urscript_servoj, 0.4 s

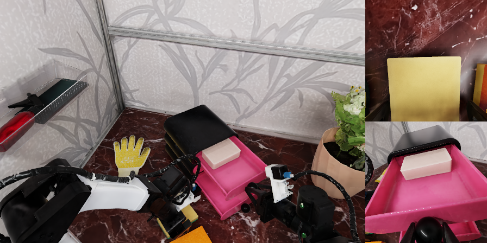R joints 29 83 28 35 -18 6, 323 -64 149, 63 71 -31, 69 -70 -20, 30. L joints -31 86 36 -19 4 10, 241 143 18, 26 -25 -93, -66 -75 2, 87. Camera -110 29 760, 72 20 -66, 27 -96 0
servoj([0.5140, 1.4490, 0.4943, 0.6188, -0.3167, 0.1023]) # right
rq_move(172) # right
servoj([-0.5374, 1.4991, 0.6275, -0.3386, 0.0767, 0.1681]) # left
rq_move(17) # left

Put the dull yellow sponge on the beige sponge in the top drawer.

rq_move(255) # right
servoj([-0.5392, 1.4990, 0.6277, -0.3372, 0.0609, 0.1538]) # left
rq_move(26) # left
